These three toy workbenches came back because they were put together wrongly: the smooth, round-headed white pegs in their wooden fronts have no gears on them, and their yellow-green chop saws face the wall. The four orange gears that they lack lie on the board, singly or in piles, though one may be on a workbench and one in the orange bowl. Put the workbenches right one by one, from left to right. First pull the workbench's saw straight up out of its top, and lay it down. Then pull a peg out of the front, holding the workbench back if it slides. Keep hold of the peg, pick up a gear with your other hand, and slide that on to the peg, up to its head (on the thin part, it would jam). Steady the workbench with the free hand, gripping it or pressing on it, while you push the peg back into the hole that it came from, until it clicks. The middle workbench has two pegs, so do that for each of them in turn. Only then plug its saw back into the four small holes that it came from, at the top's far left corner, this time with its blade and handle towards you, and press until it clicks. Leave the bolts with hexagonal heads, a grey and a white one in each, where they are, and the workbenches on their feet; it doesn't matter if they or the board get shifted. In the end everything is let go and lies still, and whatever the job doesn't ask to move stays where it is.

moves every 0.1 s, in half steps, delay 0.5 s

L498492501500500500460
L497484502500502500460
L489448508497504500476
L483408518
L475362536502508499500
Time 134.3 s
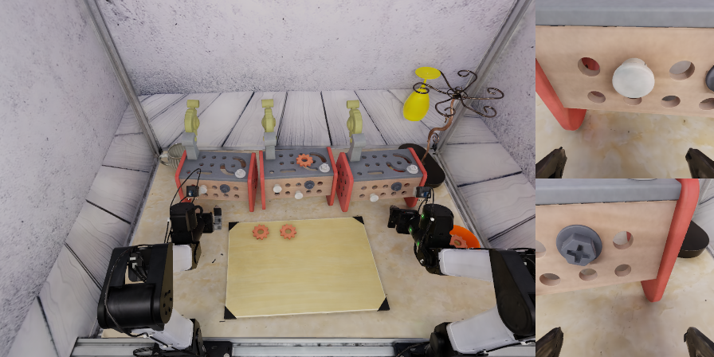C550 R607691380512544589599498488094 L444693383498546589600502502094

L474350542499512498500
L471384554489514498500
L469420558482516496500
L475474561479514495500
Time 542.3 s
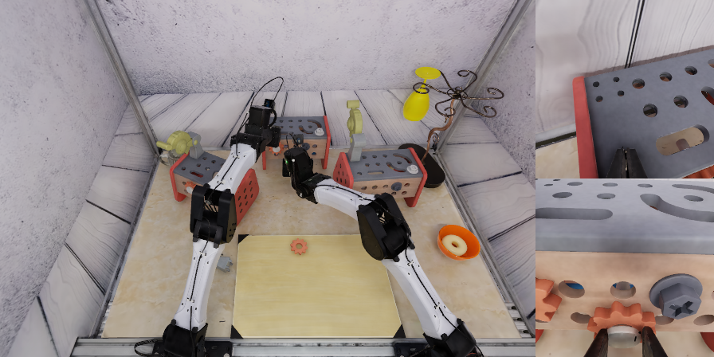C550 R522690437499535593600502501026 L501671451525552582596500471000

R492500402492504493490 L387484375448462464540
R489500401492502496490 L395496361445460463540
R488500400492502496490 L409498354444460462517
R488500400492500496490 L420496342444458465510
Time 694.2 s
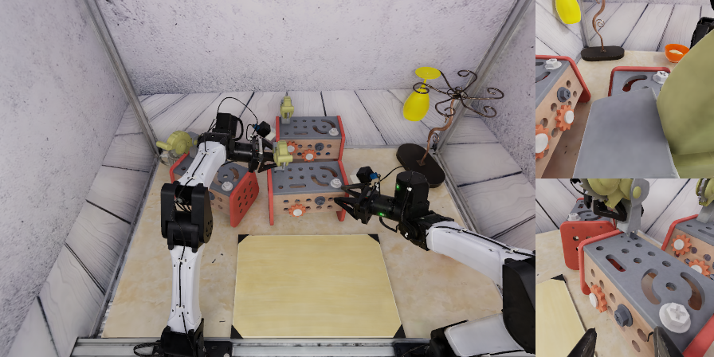C550 R548664373421530554556500583043 L509659406596528506507499400034

L500506497
L500504497
L499504498
L500504500
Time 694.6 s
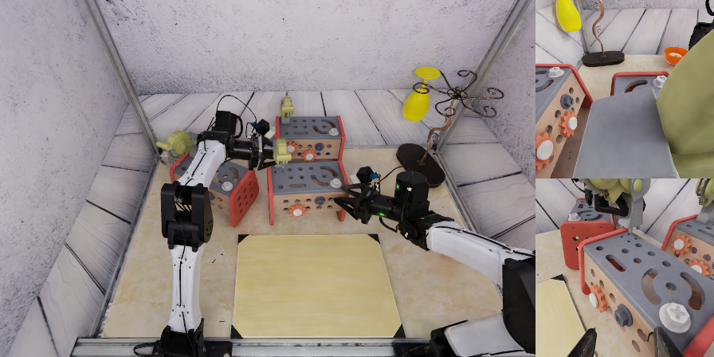C550 R548664373421530554556500583043 L509658406596527506506501400034

hold
hold
hold
hold
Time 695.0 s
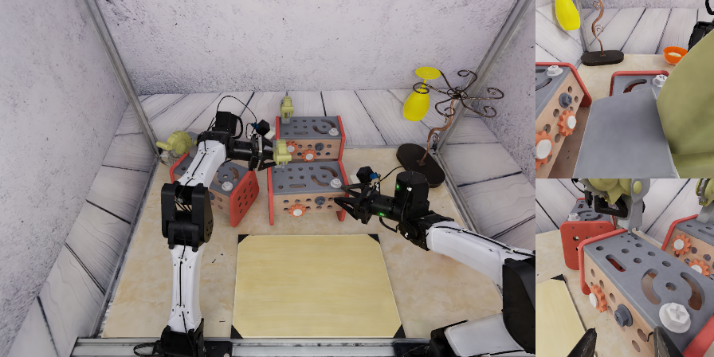C550 R548664373421530554556500583043 L509658406596527505506500400034

L500504500
L498508501
L498512501503498500490
L498514504
L498514504
L498498507509498498490
L496500508509498498490
L496498505507498500490
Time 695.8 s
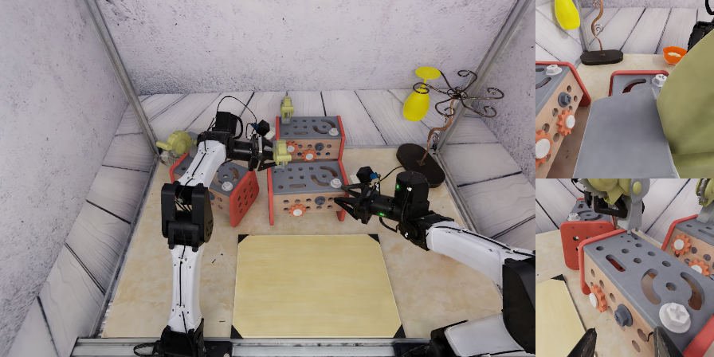C550 R548664373421530554556500583043 L509659406596528505506499400034

L495490504506498501490
L495490504
L495490504
L495490504
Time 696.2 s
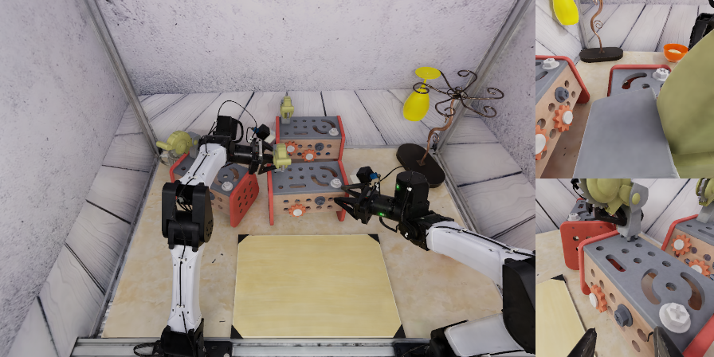C550 R548664373421530554556500583043 L509663406596527505506499400034

L495490504
L497490502
L497490502
L497490502
L498490501
L498490501
L498490501
L498490501
L498490501
L498490501
L498492501
L498492501
L498492501
L502494499
L502494496
L504494495
L504494495
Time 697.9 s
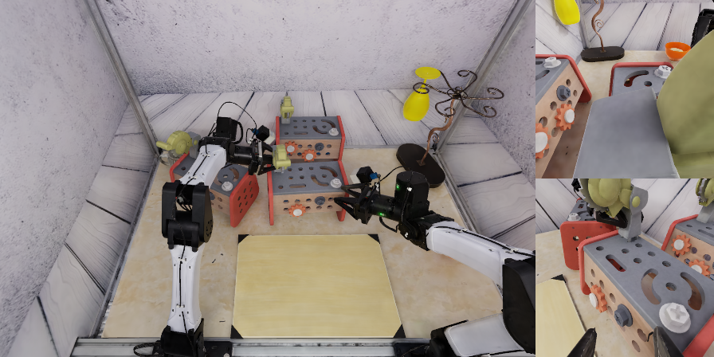C550 R548664373421530554556500583043 L509663407596528506506501400034

L504496495
L504498495
L503500498
L503500498
L503500498
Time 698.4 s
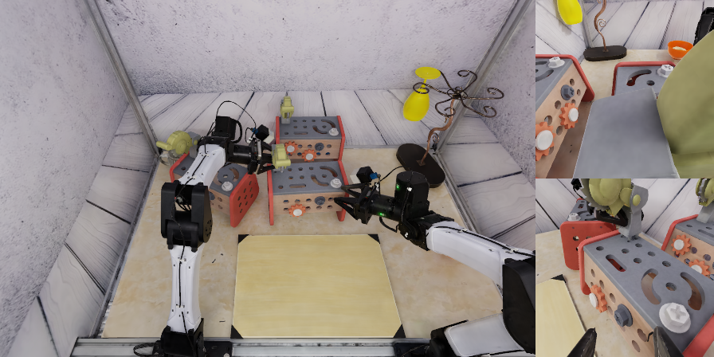C550 R548664373421530554556500583043 L508663407596528508507502400034

L503500498
L503500498
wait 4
L502500499
L502500499502500499490
hold
L500502500
L500504497
L500506497503500500490
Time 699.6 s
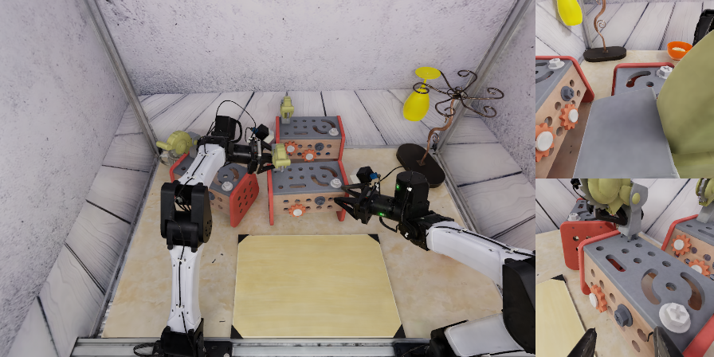C550 R548664373421530554556500583043 L508662407596528507507502400034

L500504497
L500502500
L500504500
L500506500
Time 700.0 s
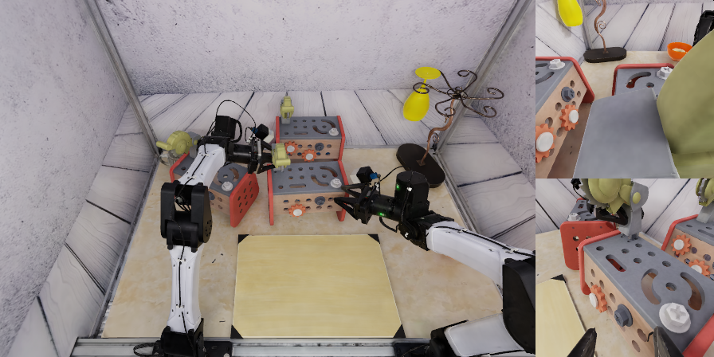C550 R548664373421530554556500583043 L508663407596528507507502400034

L500508500
L500510500
L498510501
L498512501
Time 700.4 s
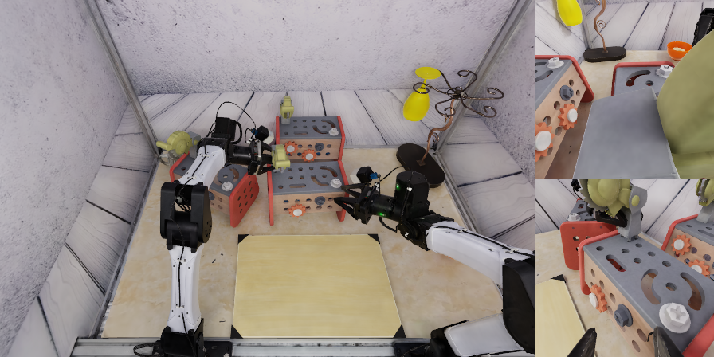C550 R548664373421530554556500583043 L508663407596527507507502400034

L500512503
L500512503
L500512503
L498512501
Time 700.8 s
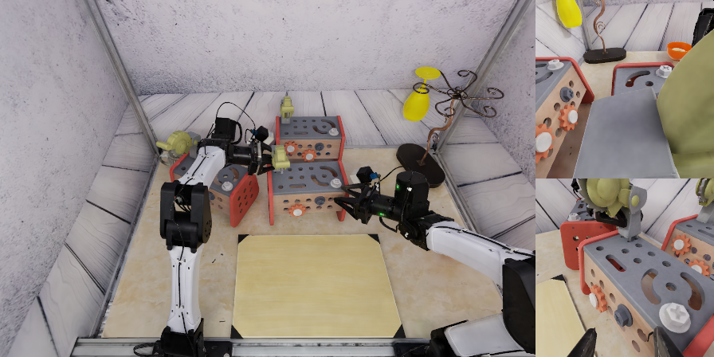C550 R548664373421530554556500583043 L508663406596527507507503400034

L498512501
L498512501
L500512503
L500512503
L500512503
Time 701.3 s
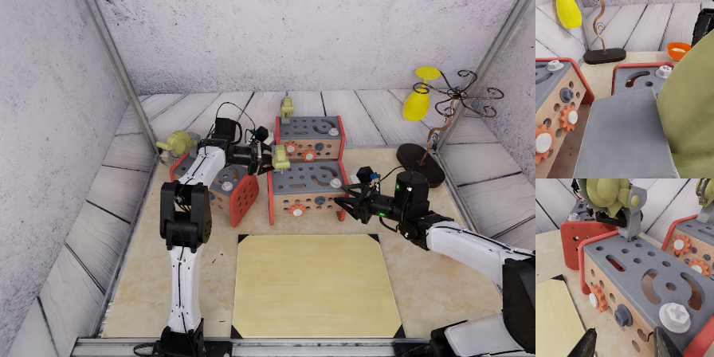C550 R548664373421530554556500583043 L509663406596526507506504400034

L500512503
L500510503
L498510504
L498510504
L498510504
L498508504
L500506503
L500506503
L500506503
